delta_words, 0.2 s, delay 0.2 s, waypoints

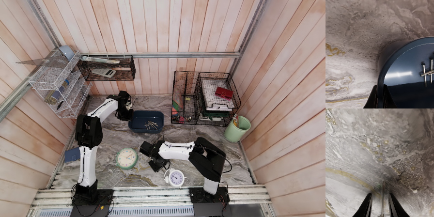R -27 869 270, -3 100 2, 77 1 64, 24. L -235 827 577, 18 98 12, 98 -18 -5, 5. Camera 882, 0 77 63, 100 1 0

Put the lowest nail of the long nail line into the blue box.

R right 7 down 5 near 5 tipnear 1 tipright 2 close 24 L down 3 near 3 tipnear 1 ccw 1 tipleft 1 close 5
